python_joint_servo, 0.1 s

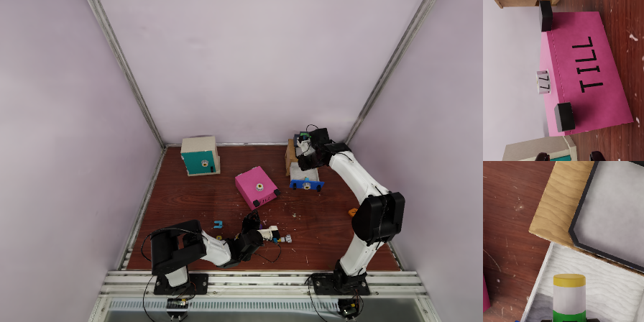R joints 13 103 96 -51 -1 -4, 449 -213 180, 49 12 -86, 26 -97 1, 20. L joints -71 97 27 46 -52 71, 243 15 91, 93 -27 -26, -25 7 -97, 27. Camera -112 59 873, 64 1 -77, 0 -100 -2
right.servo_j([0.220, 1.802, 1.674, -0.897, -0.025, -0.074])
right.gripper.move(0.020)
left.servo_j([-1.231, 1.685, 0.470, 0.810, -0.909, 1.247])
left.gripper.move(0.027)

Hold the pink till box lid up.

right.gripper.move(0.000)
left.servo_j([-1.225, 1.688, 0.475, 0.803, -0.912, 1.247])
